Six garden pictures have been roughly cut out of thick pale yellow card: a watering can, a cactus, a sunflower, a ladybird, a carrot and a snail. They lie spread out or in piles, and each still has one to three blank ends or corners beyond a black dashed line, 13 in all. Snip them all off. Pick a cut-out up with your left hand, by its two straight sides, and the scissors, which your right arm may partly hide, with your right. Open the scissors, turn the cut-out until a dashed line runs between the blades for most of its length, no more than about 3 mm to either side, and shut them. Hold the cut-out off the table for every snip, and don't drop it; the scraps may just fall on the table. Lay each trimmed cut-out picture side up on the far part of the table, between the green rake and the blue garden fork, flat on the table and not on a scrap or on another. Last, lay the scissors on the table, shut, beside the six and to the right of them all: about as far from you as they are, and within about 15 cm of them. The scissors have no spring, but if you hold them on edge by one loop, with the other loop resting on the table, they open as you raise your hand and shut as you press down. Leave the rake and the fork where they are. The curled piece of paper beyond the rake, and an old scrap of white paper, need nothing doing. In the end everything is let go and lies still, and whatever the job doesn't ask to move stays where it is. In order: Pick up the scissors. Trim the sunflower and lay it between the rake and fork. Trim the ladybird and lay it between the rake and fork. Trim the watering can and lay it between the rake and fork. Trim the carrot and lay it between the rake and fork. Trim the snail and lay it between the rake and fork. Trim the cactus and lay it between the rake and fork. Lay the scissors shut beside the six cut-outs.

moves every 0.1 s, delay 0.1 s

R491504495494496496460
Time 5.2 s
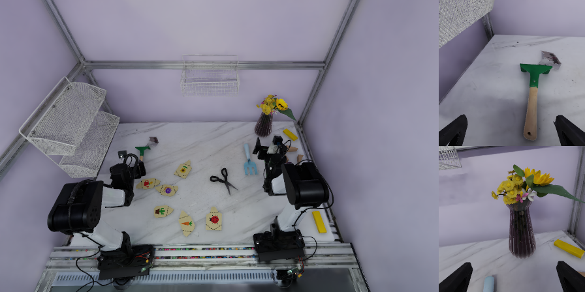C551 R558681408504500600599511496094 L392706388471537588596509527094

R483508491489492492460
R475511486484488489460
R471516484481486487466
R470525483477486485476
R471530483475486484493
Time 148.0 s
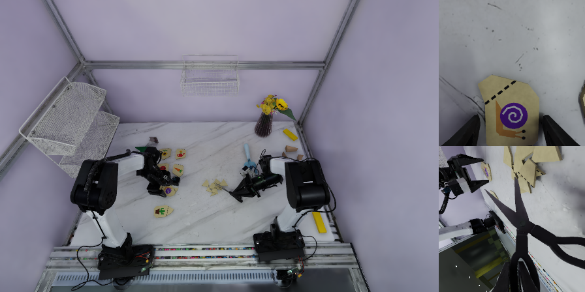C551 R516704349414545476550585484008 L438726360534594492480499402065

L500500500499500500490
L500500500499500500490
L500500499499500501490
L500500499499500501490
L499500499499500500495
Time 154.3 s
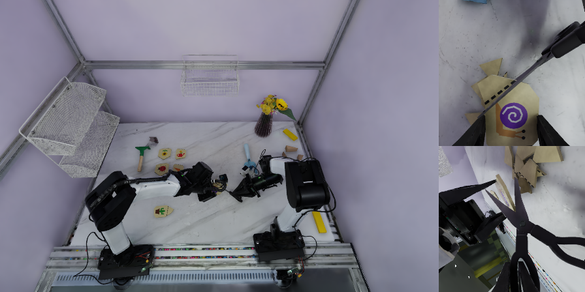C551 R516705349413544477548587486008 L494716356547584529528517405054

R503510497515496520493 L498502499
R502508498518496521493 L498502499
R503508497519496521493 L499501498
R502512496515496513493
R501515496511495506493
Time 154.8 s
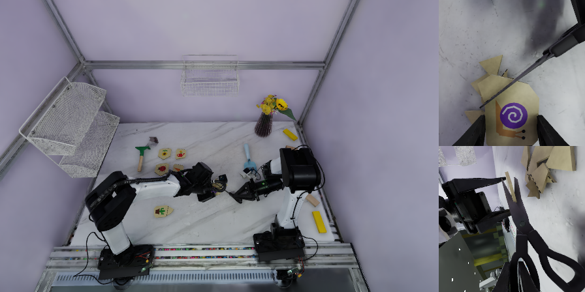C551 R517709349405524479525597499008 L494717356545584529528517406054

R501517497508495499493 L502499499
R501520498505495497493
R500511499503497498493
R500503500503498498493
R500496500504498500493
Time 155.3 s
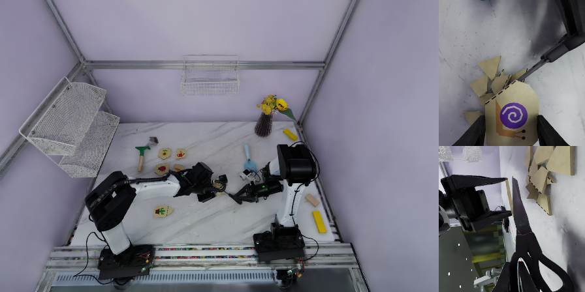C551 R517711348405521479521598504008 L494717355546584528528516405054

R500490501504500502493
R501487501500500497493
R501485500494501491493
R500484499488502485493 L492500505499498500500
R499488496483503480493 L484501509499497500500
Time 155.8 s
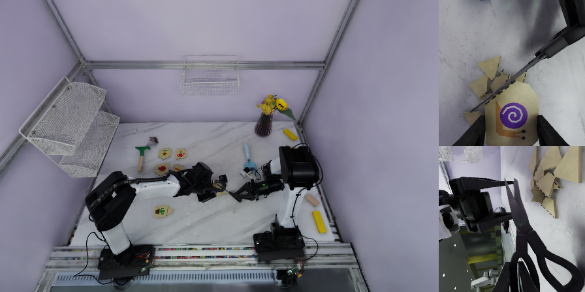C551 R517708350405524480523597507008 L494717355546584528528516405054

R499493494479503476493 L479500521497491499500
R499496494476504474493 L476499532496486499500
R501500496481504480493 L484499525497489499500
R502502499487503487493 L493497529496486498500
R503504498491502492493 L498496535495483498500
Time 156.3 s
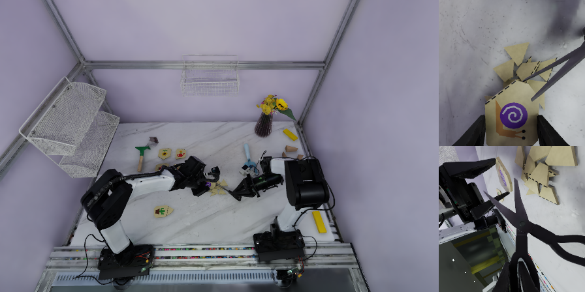C551 R516704349412541477544589490008 L486716363544585531539513409054

R502503498495501494493 L500496541494479498500
R502502498497500496493 L498500543492476499500
R501501499498500496493 L501503537491475500500
L505505534491475501500
L509507521492479502500
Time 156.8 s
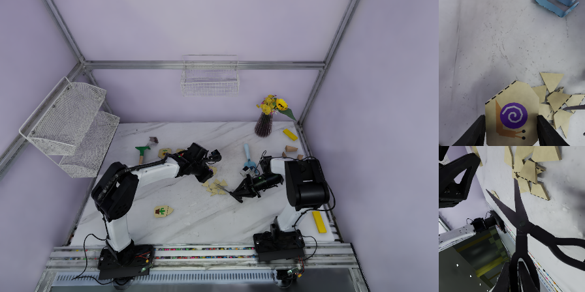C551 R516705349414544476548586484008 L489711378540584536560506420054

L511509510493483502500
L510512496495488503500
L514514488496493503500
L520515480497495503500
L523514478498496503500
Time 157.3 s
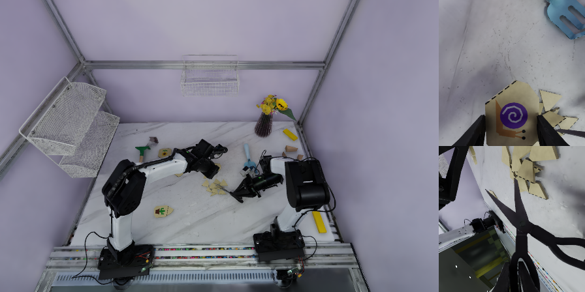C551 R516705349414546476550585484008 L494710380536586537571501430054

L518514484499496503500
L515514486499496503500
L510514489499496503500
L509515489500496504500
L509515488500497504500
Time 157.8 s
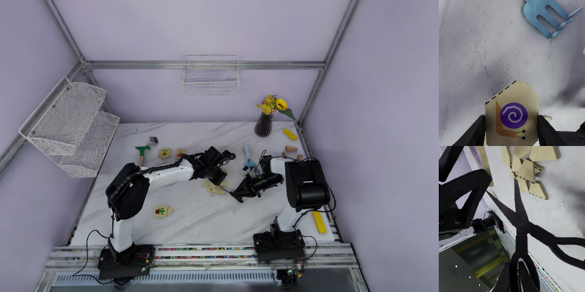C551 R516705349414546476550585484008 L502710372536586537572500430054

L507515490500497504500
L504515493499497504500
L504516493499497503500
L506516491498498503500
L507516489498499503500
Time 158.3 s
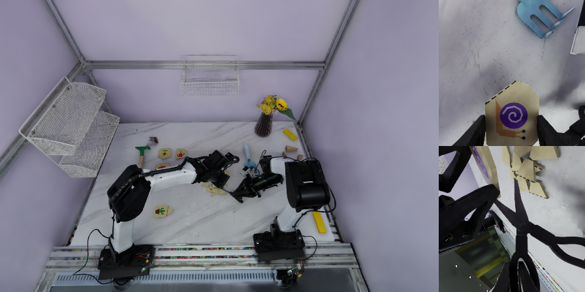C551 R516704349414546476550585483008 L504710369534586539573502432054

L508516487498500503500
L507516489498500502500
L506515490497500502500
L506515491497500502500
L506515491497501502500
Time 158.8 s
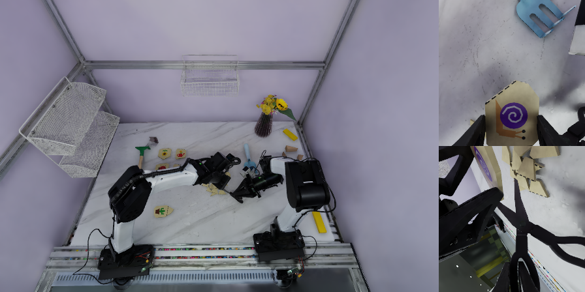C551 R516704348414546476550585483008 L505710368532586541574504433054

L506515491497501502500
L506515491497501502500
L504513493
L499508500
R501500498 L496502505
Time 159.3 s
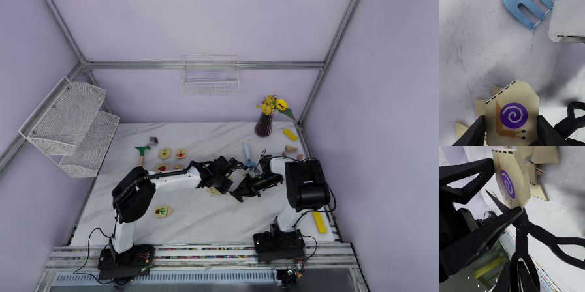C551 R516705349414546477550585485008 L507714364533587537573502431054

R501500498 L496501505
R501500498 L497501504
R500500498 L497501503
R500500498 L497501503
L498500503
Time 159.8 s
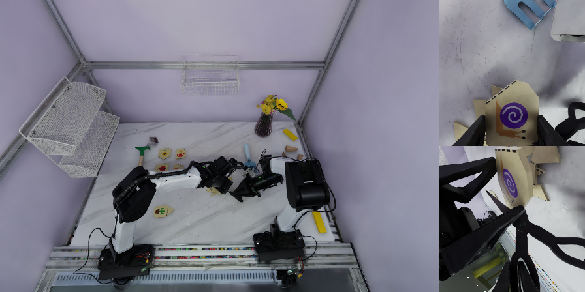C551 R516705349414546477550586485008 L507714364532587537573502432054

L498500503
L498499503
L499499502
hold
hold
hold
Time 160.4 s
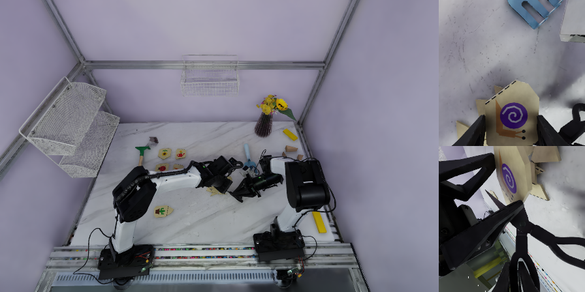C551 R516705349414546476550585485008 L507714365531587538574503432054

hold
R501503499503499506493
R502507498507499511493
R503510497511498516493
R503511496514498518493
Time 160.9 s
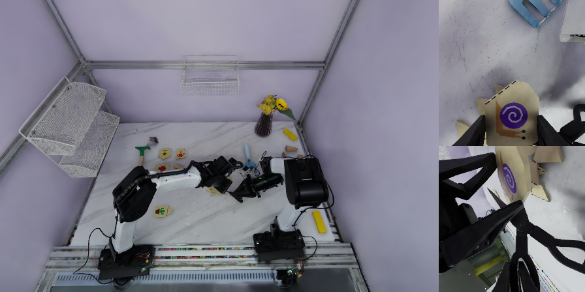C551 R517706349412541477545588486008 L506714365531587537574503432054

R502510497518497519493 L502498500
R502509498519497519493 L501499500
R501512497515496512493 L502498500
R501516496511496505493 L502498499
R500521496511494499493 L502500498
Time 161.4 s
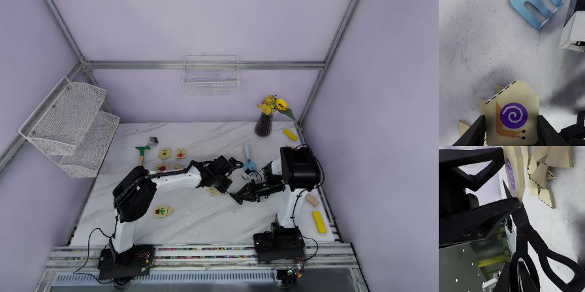C551 R518708348405523480524597496008 L506714366530587538574504432054

R500525496509493496493 L502500498
R500519496508494495493 L503498500
R500514497510494495493 L503499500
R500507498511495497493 L503499500
R500500499511496499493 L503499500
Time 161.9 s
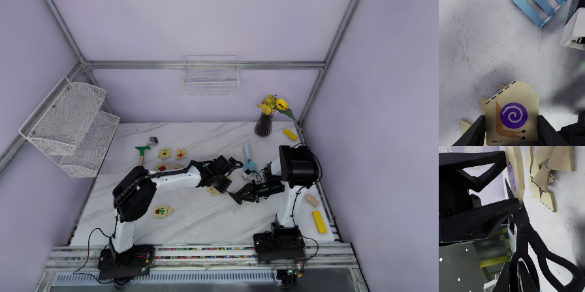C551 R517709349404519482520598495008 L505714366529588538574505433054

R500498498507496494493 L503499500
R501496497503496489493 L503499500
R500493497496498483493 L492499507
R501494496489500479493 L484498514501499501500
R500496496485501478493 L475497524
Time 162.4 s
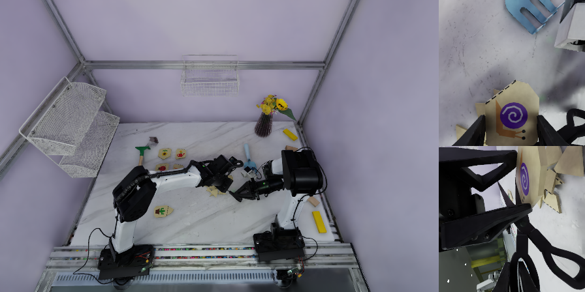C551 R517705349406528481528596501008 L508714366534586538573501432054

R501499497483502478493 L467496532
R502501499485503481493 L469494530
R503502501490502486493 L470494528501499502500
R503502499493502490493 L472494527501498502500
R502503499496501493493 L473494528500497502500
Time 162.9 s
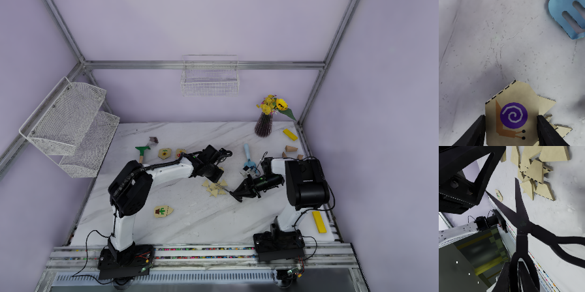C551 R516704349412541477545588486008 L497714378531587539577501436054

R502502499498500495493 L472494531499491503500
R502501499500499496493 L473496533497485503500
R502501499501499496493 L472502532494480505500
R501501500501499497493 L468509529492477506500
L464512528490475507500
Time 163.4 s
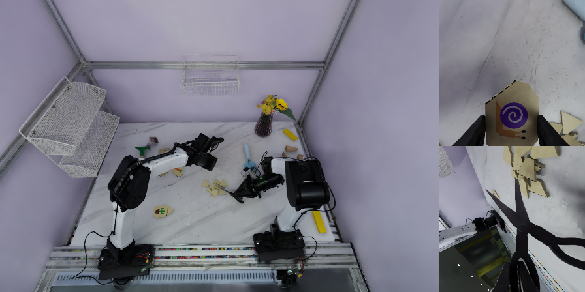C551 R517704348413544477548586483008 L489710392528586543585498448054

L461511527490474507500
L461509528490473506500
L461509526490473506500
L461510525490473506500
L460511523489473506500
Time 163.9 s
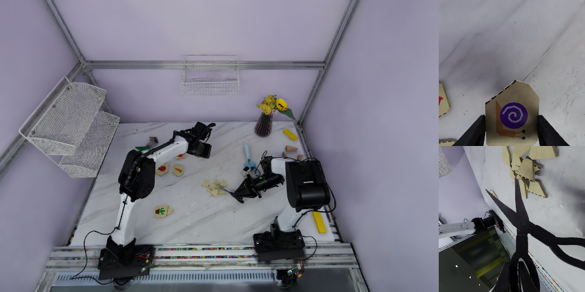C551 R517705348414545476549585484008 L480711407515589542597495477054

L460518517490476507500
L458525512491478509500
L463533502492483510500
L470535498494488509500
L478528495496493508500
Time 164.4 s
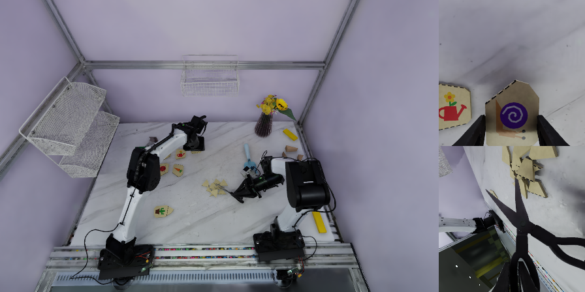C551 R517705348414545476549585484008 L469717417502592539600496503054

L483524495498495507500
L486521497499497506500
L490519498499498505500
L494516497498500504500
L494512497498500504500
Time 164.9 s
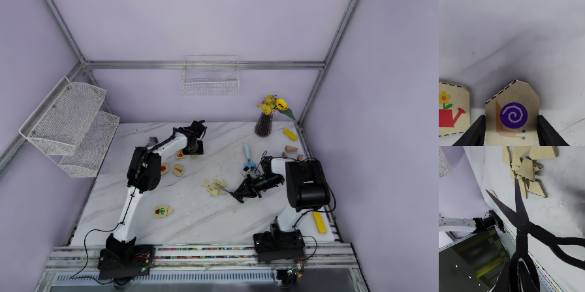C551 R517705348414545476549585484008 L467723416500593538600498506054

L496514495497501504500
L498515492496502504500
L499516490495503504500
L498516490495502504500
L499515490495503504500
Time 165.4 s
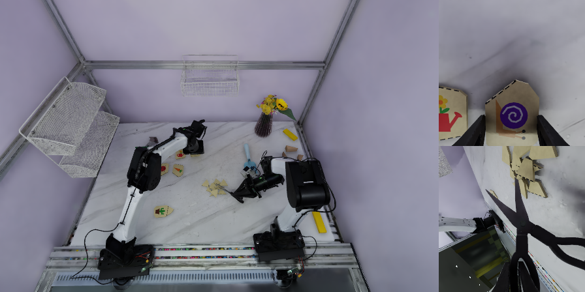C551 R517705348414545476549585484008 L468723417501592539600496506054

L500514490495503504500
L499514490495503504518
L499513490496503504518
L498513491496503505512
L497513491496503505500
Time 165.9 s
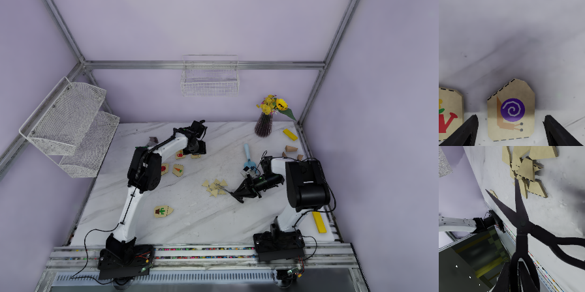C551 R517705348414545476549585484008 L469724416502592538600495505071

L497512491496502505500
L497512491496502505500
L497511491496502505500
L496509492496501504500
L495505495498500503500
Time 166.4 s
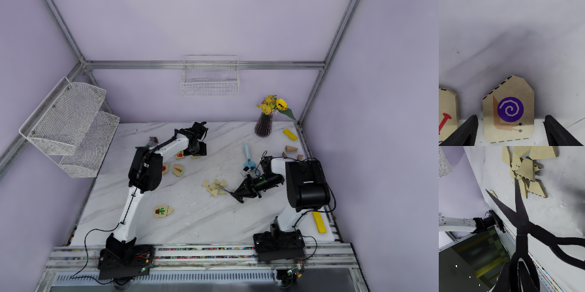C551 R517705348414545476549585484008 L470726415502593536600497503072

L495501498
L496501499
L496501498
L497500498
L498500498
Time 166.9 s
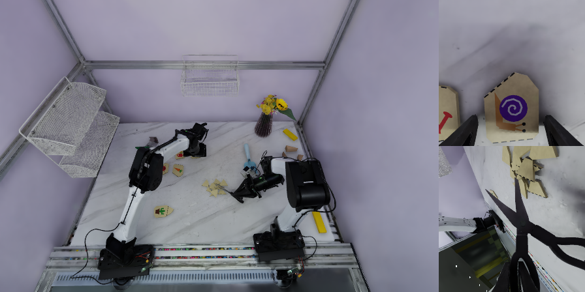C551 R517705348414545476549585484008 L469726414500593536600500502072

L498500498
L499500498
L499500498
hold
L500494499
L500488499
L500479499
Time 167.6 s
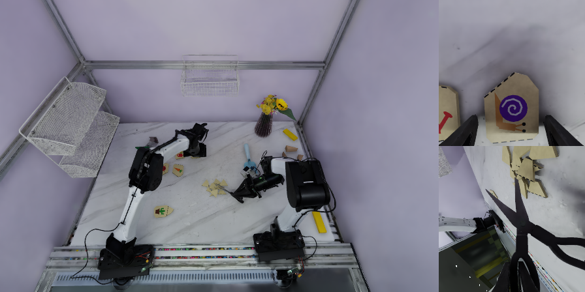C551 R517705348414545476549585484008 L469726414499593536600500502072

L501470499
L502460501
L504452506503501498500
L499454495505508497500
L493459482505515497500
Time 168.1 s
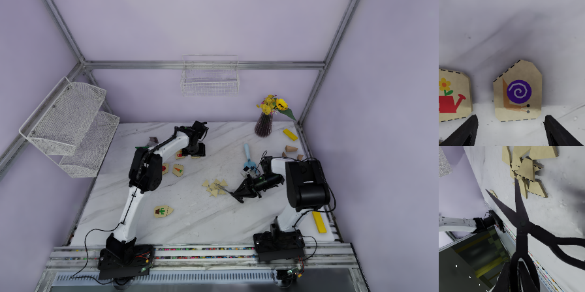C551 R517705348414545476549585484008 L467722411497595530600503502072

L494468482505514497500
L496470488508517495500
L498475492511520493500
L498480493510518494500
L498478493511520493500
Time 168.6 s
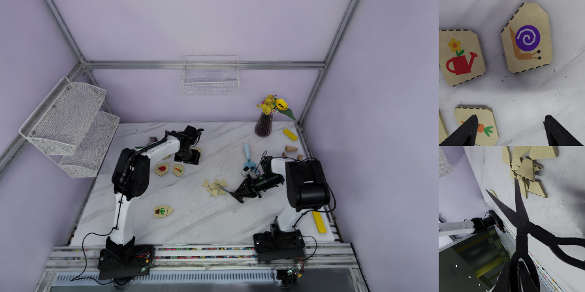C551 R517705348414545476549585484008 L461719395501597524598503483072

L500476494512522492500
L500477495511519493500
L500477494511520493500
L500479492512522492500
L500481493510519493500
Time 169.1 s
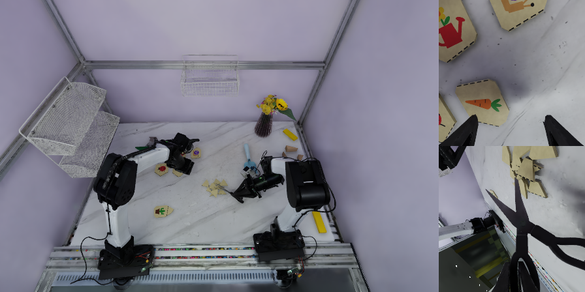C551 R517705348414545476549585484008 L456719384510597523592500461072

L499480491510521494500
L500480491511523493500
L501482492510519494500
L499483489509521494500
L499483489510523493500
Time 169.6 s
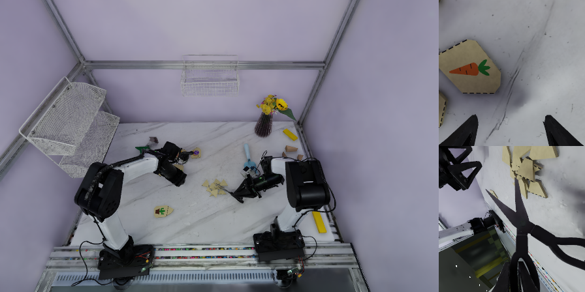C551 R517705348414545476549585484008 L450720371517596520581497441072

L499485491509519494500
L498485488509521494500
L498485486509523493500
L499486489508520494500
L497486486508521494500
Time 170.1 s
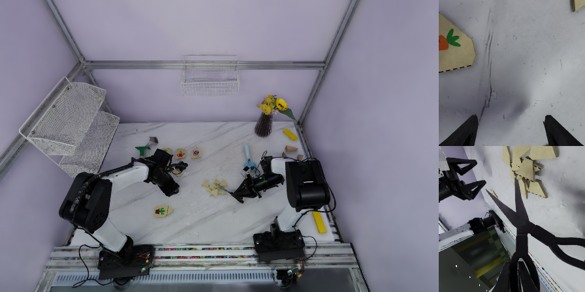C551 R517705348414545476549585484008 L445720359524596515565495424072

L497488482508523494500
L497489484507520495500
L496489481506521495500
L496490480506523494500
L497491482505520495500
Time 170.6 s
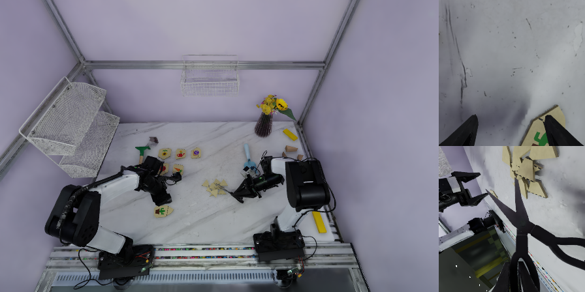C551 R517705348414545476549585484008 L441720349530595511546496411072

L497491483505519495500
L499491486505518495500
L498491487505517495500
L500491488505515495500
L502491495505512495500
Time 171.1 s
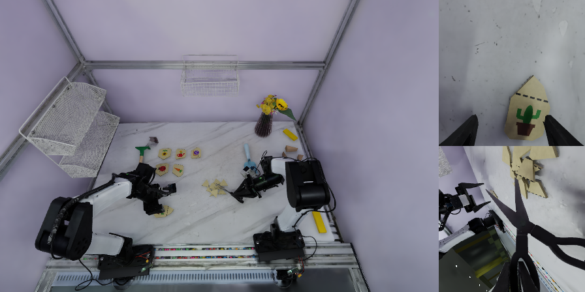C551 R517705348414545476549585484008 L436721339533594504527495404072

L503491497505510495500
L503491499504508495500
L503491499504508495500
L503491499504507495500
L503491499504507495500
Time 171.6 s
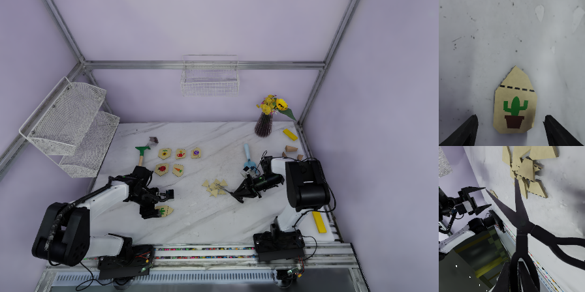C551 R517705348414545476549585484008 L435721335534594501517495402072

L503491498504507495500
L503491501504505496500
L504491503504504496500
L505491506504502496500
L506491507504502496500
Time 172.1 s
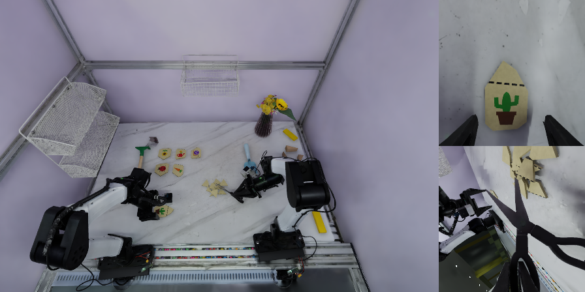C551 R517705348414545476549586484008 L434721332534594499512495401072

L506491508504501496500
L506491508504501496500
L505491507503501496500
L504493507503500497500
L503494507502500498500
